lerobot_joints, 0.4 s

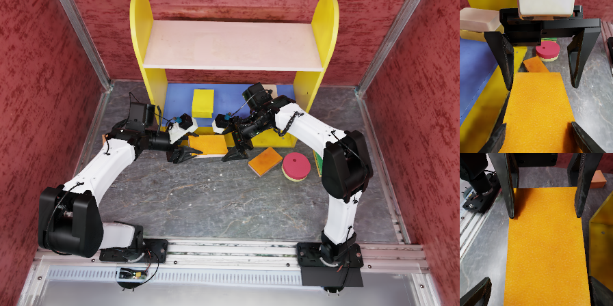R joints 33 110 91 -48 -51 -59, 288 41 188, -22 78 -59, 97 26 -2, 90. L joints -9 74 52 -29 54 45, 274 118 211, 22 -86 -47, -97 -25 0, 57. Camera -191 22 923, 53 -1 -85, 2 -100 2
{"right_j1.pos": 33.4, "right_j2.pos": 109.9, "right_j3.pos": 90.8, "right_j4.pos": -47.7, "right_j5.pos": -51.1, "right_j6.pos": -59.4, "right_grip.pos": 99, "left_j1.pos": -9.3, "left_j2.pos": 73.8, "left_j3.pos": 51.5, "left_j4.pos": -28.9, "left_j5.pos": 54.3, "left_j6.pos": 45.0, "left_grip.pos": 62}

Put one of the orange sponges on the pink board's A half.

{"right_j1.pos": 26.7, "right_j2.pos": 105.2, "right_j3.pos": 89.2, "right_j4.pos": -55.7, "right_j5.pos": -53.5, "right_j6.pos": -65.0, "right_grip.pos": 100, "left_j1.pos": -12.9, "left_j2.pos": 65.8, "left_j3.pos": 54.4, "left_j4.pos": -31.2, "left_j5.pos": 45.0, "left_j6.pos": 33.2, "left_grip.pos": 50}
